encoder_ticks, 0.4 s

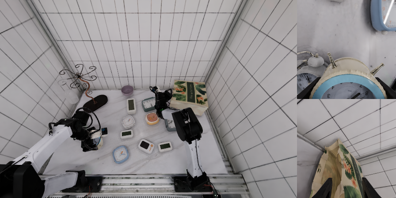R joints 21 127 78 41 50 -56, 572 -219 153, 87 -48 -9, -14 -43 89, 47. L joints -1 74 50 -63 12 69, 205 266 87, 3 -21 -98, -95 -32 4, 81. Camera -54 -59 800, 65 0 -76, 0 -100 0
2288,3498,2932,2514,2621,1406,47,2031,2891,2612,1329,2179,2837,81

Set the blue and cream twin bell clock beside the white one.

2288,3591,3068,2465,2687,1274,47,2255,2844,2535,1298,2244,3129,46
